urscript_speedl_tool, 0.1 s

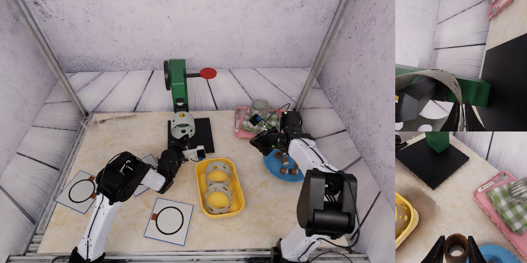R 217 714 564, -45 68 58, 71 -12 69, 26. L -64 776 630, 34 -1 94, 19 98 -5, 5. Camera 875, -1 76 65, 100 2 0

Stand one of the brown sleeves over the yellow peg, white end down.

speedl(in_tool([0.080, -0.091, 0.118, 0.49, 1.02, 0.20]), a=5) # right
rq_move(223) # right
speedl(in_tool([0.000, -0.007, -0.002, 0.00, 0.00, 0.00]), a=5) # left
rq_move(255) # left
